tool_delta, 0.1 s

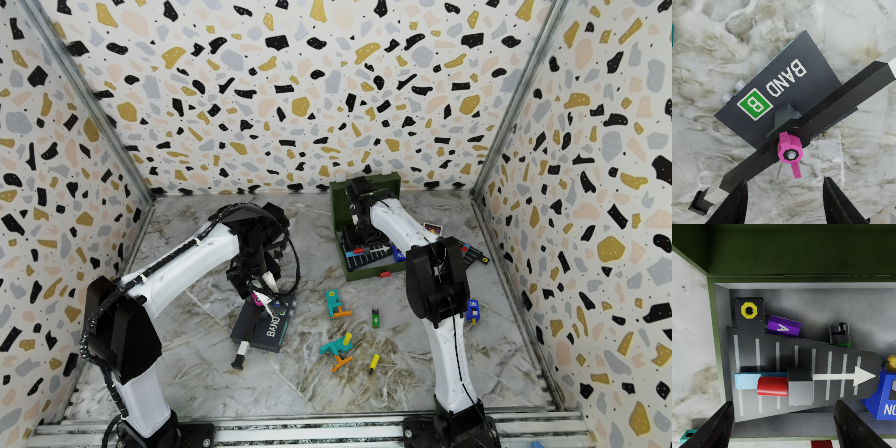R 76 794 588, -4 97 25, 97 -1 23, 73. L -184 723 401, -5 100 1, -79 -3 -61, 50. Camera 884, 0 77 64, 100 0 0

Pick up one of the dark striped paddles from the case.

R500501517500501500499 L500500500500500500501
